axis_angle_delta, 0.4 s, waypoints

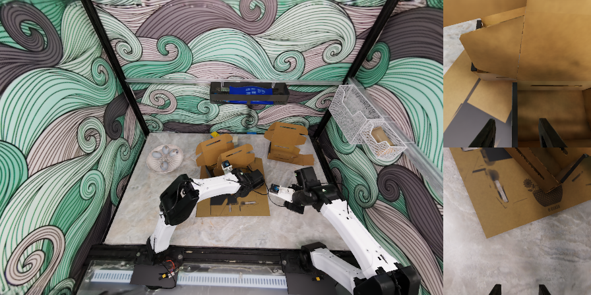R 214 -231 137, 34 19 -92, 91 -31 28, 39. L 322 20 96, 63 28 -72, 48 -87 8, 45. Camera -139 30 882, 65 4 -76, 5 -100 -1

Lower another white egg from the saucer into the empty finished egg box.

right position: 9.9 0.7 0.4; rotation: 0.34 -0.22 -0.91 26.9; gripper: 4.0
left position: -2.1 8.8 4.2; rotation: 0.25 0.28 -0.93 17.1
